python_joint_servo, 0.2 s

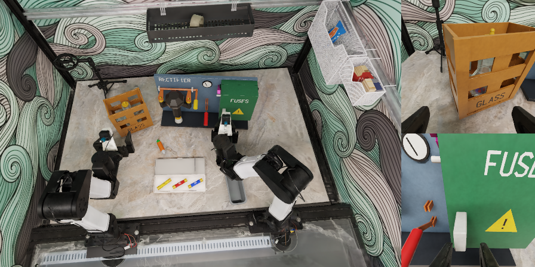R joints 39 100 32 55 47 8, 387 -152 136, 97 -16 -16, -15 -99 3, 29. L joints -3 93 12 72 -1 -1, 367 289 111, 98 -3 -18, -3 -100 3, 95. Camera -103 -26 992, 46 -2 -89, -7 -100 -1
right.servo_j([0.674, 1.750, 0.564, 0.953, 0.818, 0.146])
right.gripper.move(0.029)
left.servo_j([-0.048, 1.632, 0.201, 1.251, -0.018, -0.025])
left.gripper.move(0.095)

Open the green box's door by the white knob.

right.servo_j([0.631, 1.786, 0.621, 0.968, 0.750, 0.138])
right.gripper.move(0.030)
